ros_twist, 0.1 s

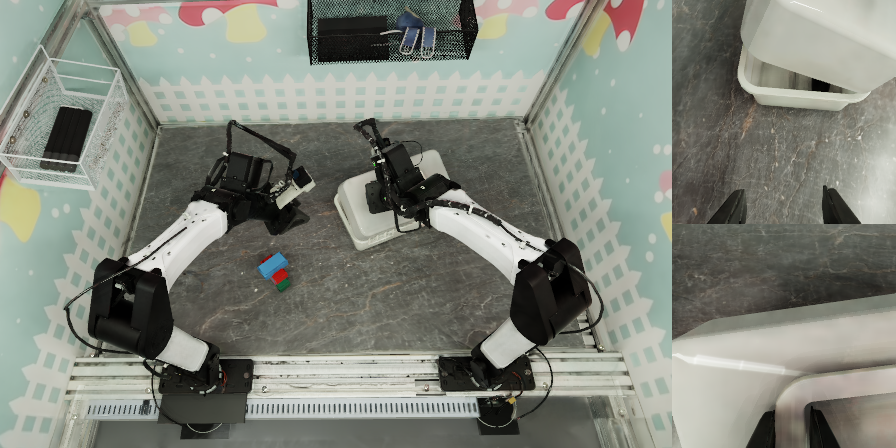R 367 -84 175, 60 21 -77, 26 -96 -6, 19. L 330 100 153, 32 -63 -71, -89 -46 1, 42. Camera -165 4 948, 50 1 -86, -1 -100 -2

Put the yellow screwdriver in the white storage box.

right_twist: {linear: {x: 0.052, y: 0.021, z: -0.044}, angular: {x: -0.18, y: 0.50, z: 0.00}}
right_gripper: {position: 0.000}
left_twist: {linear: {x: 0.000, y: 0.000, z: 0.000}, angular: {x: 0.00, y: 0.00, z: 0.00}}
left_gripper: {position: 0.042}
